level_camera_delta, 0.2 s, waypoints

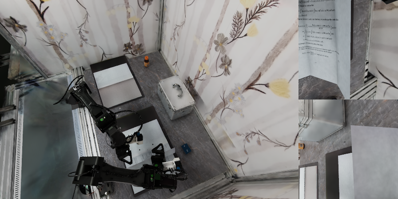R 72 870 169, 28 50 82, 17 81 -56, 95. L -106 840 136, 40 72 -57, 28 -68 -67, 73. Camera 1012, 0 86 50, 100 0 0

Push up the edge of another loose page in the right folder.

R502490502499500496501 L501498501500500500501
